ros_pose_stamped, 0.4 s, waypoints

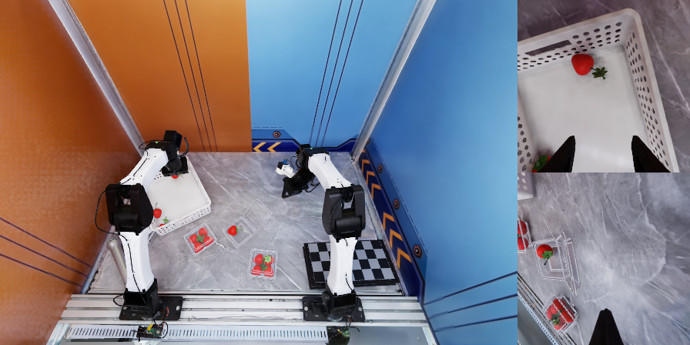R 388 -162 130, -8 49 -87, 48 -74 -46, 0. L 512 308 133, 35 16 -92, 27 -96 -7, 53. Camera -132 -66 892, 65 1 -76, 1 -100 -1
right_pose: {position: {x: 0.3881, y: -0.1619, z: 0.1296}, orientation: {x: -0.933, y: -0.251, z: -0.025, w: 0.256}}
right_gripper: {position: 0.0000}
left_pose: {position: {x: 0.5118, y: 0.3084, z: 0.1331}, orientation: {x: -0.972, y: -0.125, z: -0.190, w: 0.060}}
left_gripper: {position: 0.0529}

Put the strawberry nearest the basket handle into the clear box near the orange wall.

right_pose: {position: {x: 0.3880, y: -0.1619, z: 0.1297}, orientation: {x: -0.933, y: -0.251, z: -0.025, w: 0.255}}
left_pose: {position: {x: 0.5514, y: 0.3508, z: 0.1243}, orientation: {x: -0.922, y: -0.311, z: -0.224, w: 0.060}}
left_gripper: {position: 0.0534}
